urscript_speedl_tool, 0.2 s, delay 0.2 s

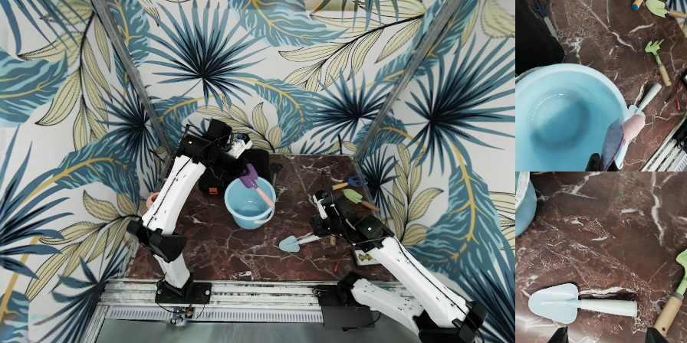R 244 681 311, -15 84 53, 95 -2 30, 52. L -27 549 433, 58 77 25, 72 -36 -59, 4. Camera 886, 2 78 62, 100 -3 0

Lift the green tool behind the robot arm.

speedl(in_tool([-0.022, 0.062, 0.052, -0.12, -0.19, 0.29]), a=5) # right
rq_move(113) # right
speedl(in_tool([-0.013, -0.055, 0.054, 0.34, -0.13, 0.13]), a=5) # left
rq_move(255) # left
